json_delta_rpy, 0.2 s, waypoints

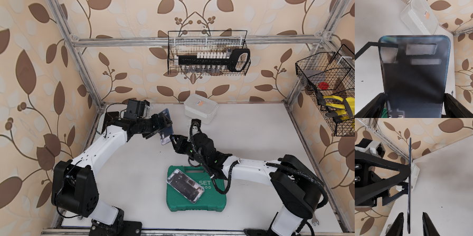R 318 91 199, 67 70 -26, 36 -60 -71, 27. L 371 144 206, 52 -54 -66, 4 -76 65, 77. Camera -176 18 893, 66 7 -75, 7 -100 -4

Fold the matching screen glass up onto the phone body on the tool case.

{"right": {"position": {"x": -1.0, "y": 2.1, "z": 1.2}, "rotation": {"roll": -0.1, "pitch": -0.6, "yaw": 0.7}}, "left": {"grip": 0.60}}
